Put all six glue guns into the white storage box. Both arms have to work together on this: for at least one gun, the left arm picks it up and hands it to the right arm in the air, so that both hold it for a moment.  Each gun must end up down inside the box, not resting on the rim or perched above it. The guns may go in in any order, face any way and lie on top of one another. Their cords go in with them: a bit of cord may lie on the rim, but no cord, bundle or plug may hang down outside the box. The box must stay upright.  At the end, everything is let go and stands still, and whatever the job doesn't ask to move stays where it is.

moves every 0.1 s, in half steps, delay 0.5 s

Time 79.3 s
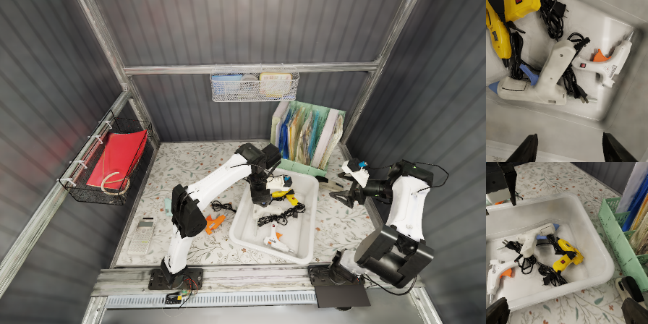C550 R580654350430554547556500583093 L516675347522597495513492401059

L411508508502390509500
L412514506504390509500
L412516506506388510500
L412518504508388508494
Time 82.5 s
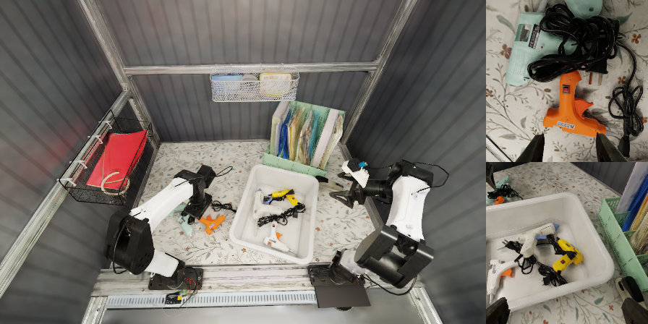C550 R580654350430554547556500583093 L451697343488599503544502590048

L505582522507506498500
L503584521505506497500
L501570519502506499500
L502560517
L503542513502506499500
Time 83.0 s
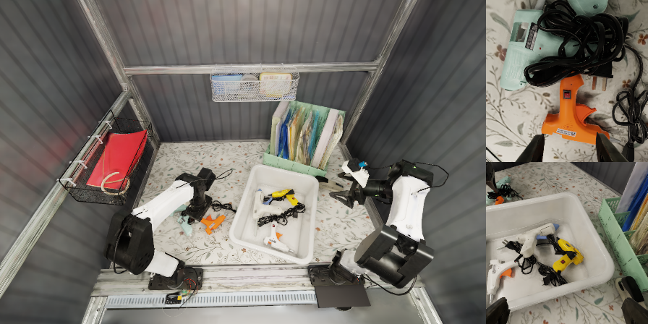C550 R580654350430554547556500583093 L451703342489599504544501590048

L502532507500504500500
L502518507
L503514505
L503510503
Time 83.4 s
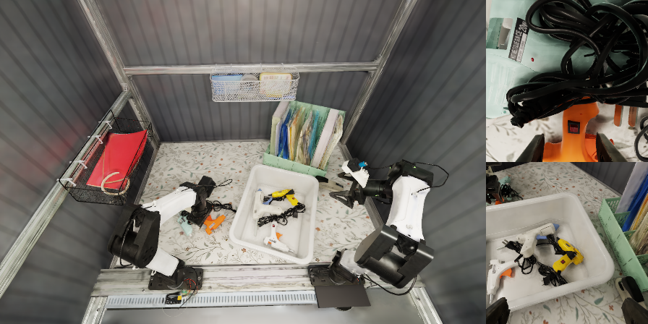C550 R580654350430554547556500583093 L450714342488599503544502590048

L502510501
L502510501
L502510501
L502508501
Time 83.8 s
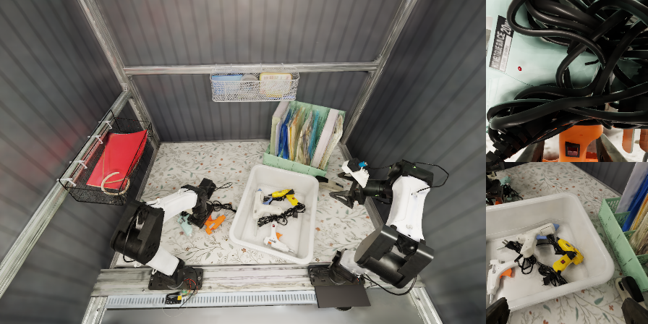C550 R580654350430554547556500583093 L449717343488599504544501590048

L502506499
hold
hold
hold
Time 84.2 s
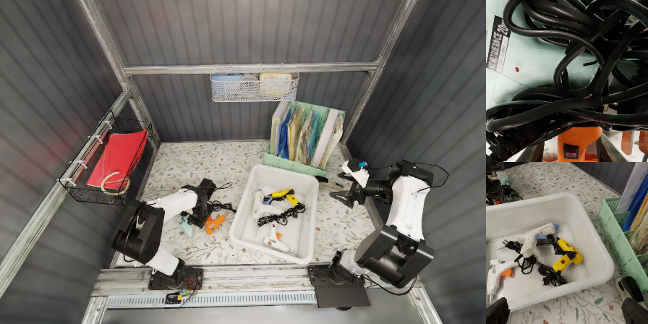C550 R580654350430554547556500583093 L449718343488599504544501590048

R490496506506502500500 L502500499499500498460
R482492514510504501500 L502500499499500498460
R447484513524500502500 L501500496499500498471
R413474510538494506500 L499500496498498499475
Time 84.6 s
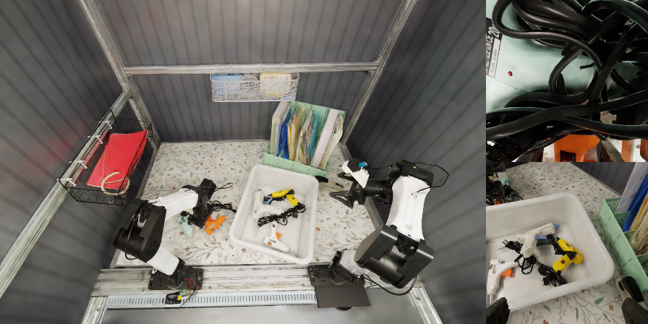C550 R580654350430554547556500583093 L449719343488599504545502589048

R386464501548484515493 L495488486493498502475
R378454499552480522493 L492476477489498503475
R382450500550474530493 L494440474487500501490
R388450502547470533500 L499406479488500497490
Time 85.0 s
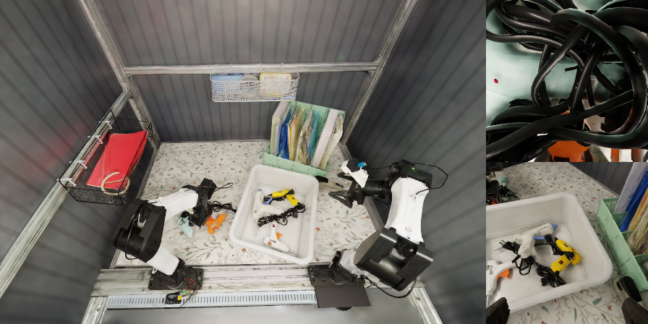C550 R579655351431554549557498582093 L450719343489599504546502589026

R396446502545468534495 L522362504507498475490
R400444496543464534500 L537336524522496454490
R405444492540462535500 L561340537542506433490
R408442486542460536500 L585356545557520418490
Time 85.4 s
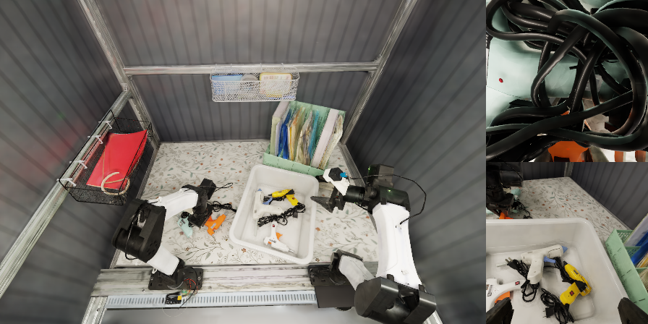C550 R557654345421539548545482587085 L449718340488599499546506588026

R414444482538458535495 L596372537565534416490
R417446478536456534495 L599374538573540418490
R422446475535456534500 L596370536580546424490
R427448471535454534500 L594358535590550426490
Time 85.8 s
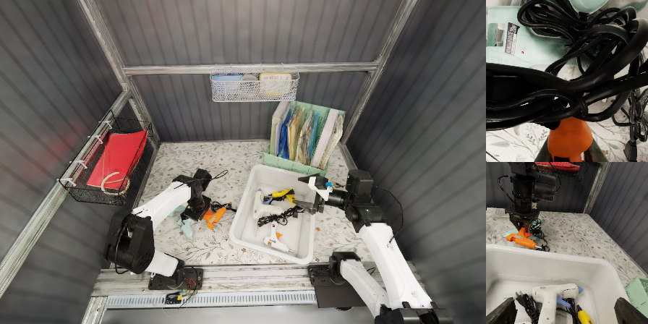C550 R542652343409521537532476592081 L452700343501600505544495590026

R431454470531456533500 L592354536597554430490
R435456464529456530500 L590350534604558434490
R444462469524462527495 L589352532607560439490
R450462477521466522495 L586350527610560444490
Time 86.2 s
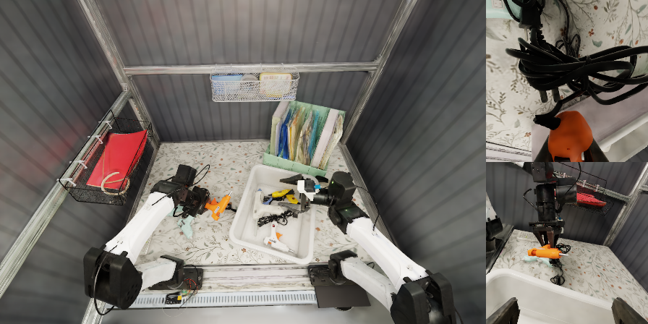C550 R527651340401505514512472595076 L463685346539588527544456579026

R464462486520478520500 L575362522603554453490
R473470491515486514500 L566372515595550461490
R487474493512494511500 L549400511574538472490
R495476497510498511500 L536424503555528481490
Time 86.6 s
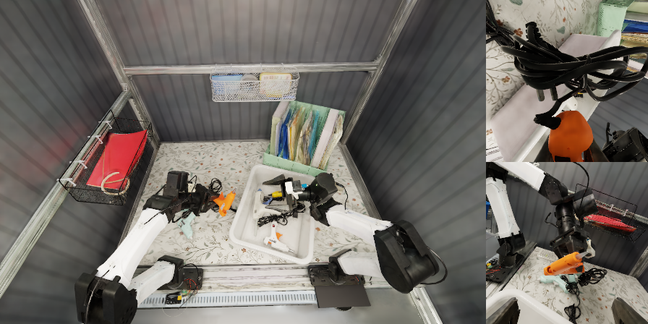C550 R515652337401494489491470595075 L474673348570559540538422549026

R496476499510500509500 L523434498543518486490
R496478501508502508500 L516440496536512489490
R496480501506502508500 L511444497531510492490
R496480501506502508500 L509448496529508491490
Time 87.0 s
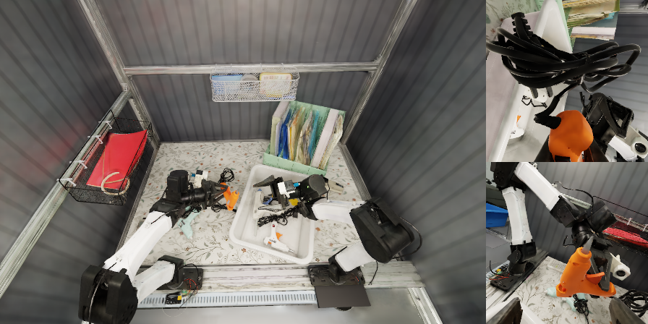C550 R509652336403490476480467592071 L484664352587531538527405515026

R498482501505502505500 L509448498529508493490
R497488503503504505500 L509450498529508493490
R498494506 L509454498526506494490
R499496504 L506458500522504493490
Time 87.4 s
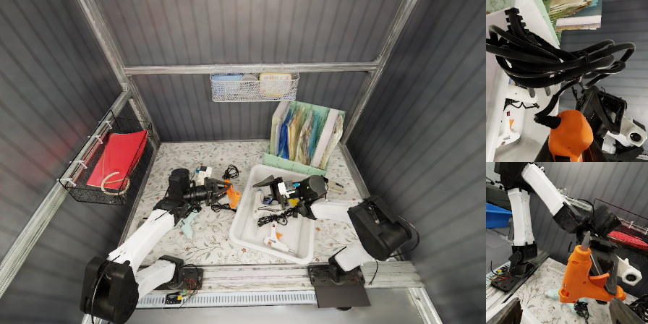C550 R509651335404489474480465591071 L486662353591524535524403505026

R499498504 L502464501518502496490
L499472502511500497490
L499482504507500498490
L499490504
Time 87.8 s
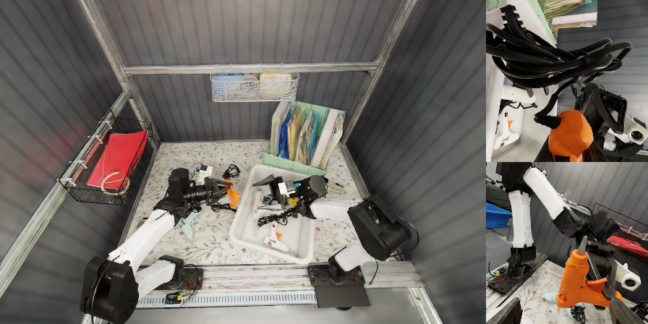C550 R508649335404488474480462590071 L487660352592521534523403499026

L499496504
hold
hold
hold
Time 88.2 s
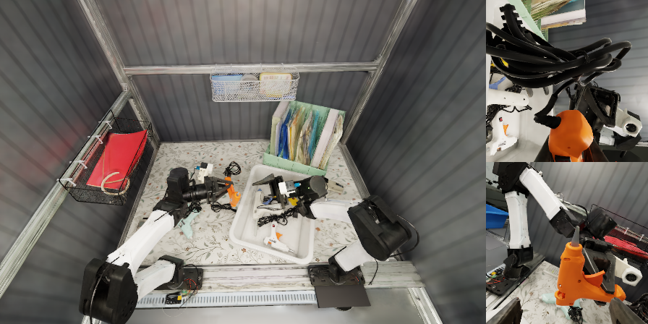C550 R508649335404487475482462591071 L488657352593517534521402493026

hold
hold
hold
hold
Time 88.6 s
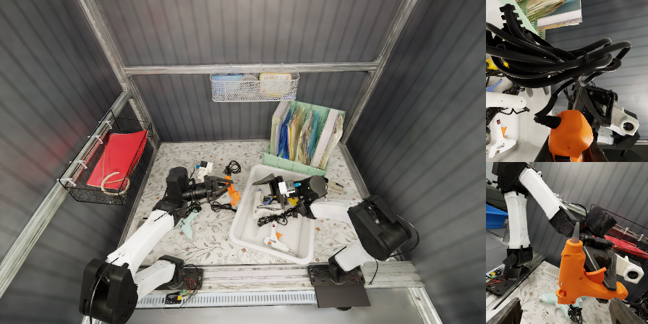C550 R508649335404487475482462591071 L488655352593516534520402491026

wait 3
R484502506495502497494
R467502514489504495494
R437490512487506495490
R413478510488506497493
R411476499494504498500
R420484496498504499500
